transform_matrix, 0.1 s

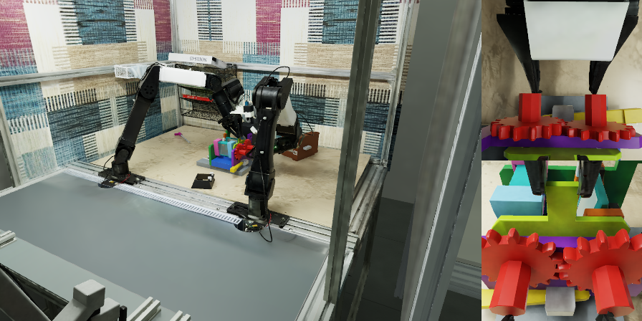R 302 -135 89, 4 91 -41, 100 -4 2, 57. L 305 -70 155, -1 -53 -85, -100 3 0, 17. Camera -864 -705 576, 82 44 -37, 47 -88 0
right matrix: 0.001 0.999 0.044 0.302 0.411 -0.040 0.911 -0.135 0.911 0.017 -0.411 0.089; gripper: 0.057
left matrix: -0.024 -1.000 -0.010 0.305 -0.846 0.026 -0.533 -0.070 0.533 -0.004 -0.846 0.155; gripper: 0.017

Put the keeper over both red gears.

right matrix: -0.014 0.999 0.042 0.303 0.394 -0.033 0.918 -0.133 0.919 0.030 -0.394 0.092; gripper: 0.058
left matrix: -0.029 -0.999 -0.014 0.306 -0.846 0.032 -0.533 -0.071 0.533 -0.004 -0.846 0.148; gripper: 0.001
